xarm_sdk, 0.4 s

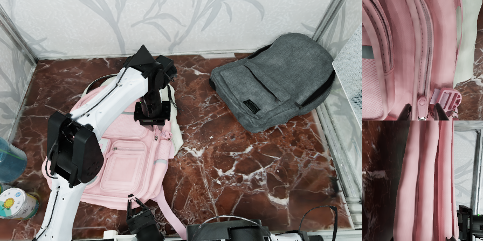R 140 115 64, 89 44 -13, 11 7 99, 40. L 358 51 92, -14 -3 -99, -4 -100 4, 22. Camera -7 -26 789, 48 0 -87, -4 -100 -2
right.set_servo_cartesian([139.6, 114.8, 64.0, 97.5, 0.7, 116.5])
right.set_gripper_position(366)
left.set_servo_cartesian([358.2, 50.7, 92.2, 177.8, 7.9, -2.8])
left.set_gripper_position(202)

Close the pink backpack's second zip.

right.set_gripper_position(5)
left.set_servo_cartesian([354.3, 51.8, 77.1, 177.2, 9.6, -3.5])
left.set_gripper_position(204)
